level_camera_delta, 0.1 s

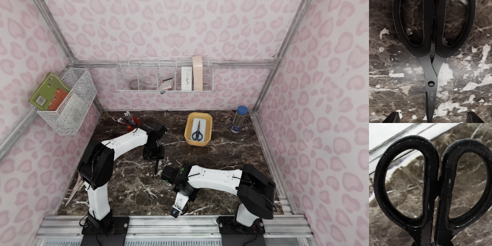R 3 817 228, 3 100 -1, -88 3 48, 16. L -168 822 422, 2 100 -2, 100 -1 3, 56. Camera 885, -1 77 64, 100 1 0

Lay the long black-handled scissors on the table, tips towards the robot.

R499487501501568501484 L500500500500500500501
